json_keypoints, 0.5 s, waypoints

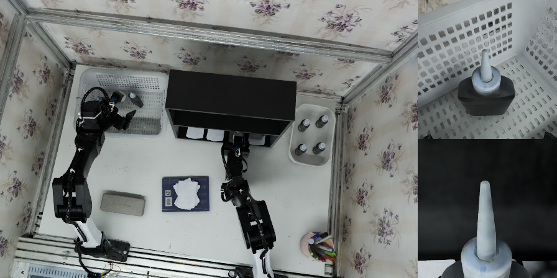R 525 -111 85, 99 9 -13, 9 -100 1, 53. L 536 329 96, 75 -33 -57, -40 -92 1, 78. Camera 157 -62 1481, 22 4 -97, 20 -98 1
{"right": {"points": [406.1, -121.3, 100.8, 521.4, -74.7, 84.7, 527.8, -147.4, 85.4]}, "left": {"points": [445.9, 368.1, 165.0, 516.7, 284.1, 96.4, 555.3, 373.7, 95.9]}}

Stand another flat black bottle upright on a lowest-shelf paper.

{"right": {"points": [406.2, -121.3, 95.7, 521.5, -75.8, 78.7, 527.7, -146.3, 79.5]}, "left": {"points": [446.1, 367.9, 165.4, 516.8, 283.8, 96.8, 555.6, 373.8, 96.3]}}
